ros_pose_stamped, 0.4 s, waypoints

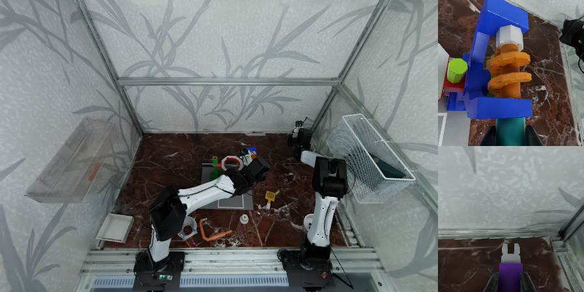R 624 -399 112, 91 -20 -37, -15 -98 16, 19. L 328 -111 193, 68 -38 -62, -2 -86 50, 23. Camera -111 61 894, 64 -1 -77, -1 -100 0
right_pose: {position: {x: 0.6235, y: -0.3992, z: 0.1121}, orientation: {x: 0.829, y: -0.017, z: 0.549, w: 0.109}}
right_gripper: {position: 0.0193}
left_pose: {position: {x: 0.3283, y: -0.1107, z: 0.1933}, orientation: {x: 0.897, y: 0.087, z: 0.357, w: 0.246}}
left_gripper: {position: 0.0232}

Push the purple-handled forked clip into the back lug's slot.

right_pose: {position: {x: 0.6104, y: -0.3567, z: 0.1672}, orientation: {x: 0.779, y: 0.171, z: 0.596, w: 0.097}}
right_gripper: {position: 0.0000}
left_pose: {position: {x: 0.3333, y: -0.1108, z: 0.1904}, orientation: {x: 0.896, y: 0.082, z: 0.366, w: 0.239}}
left_gripper: {position: 0.0000}
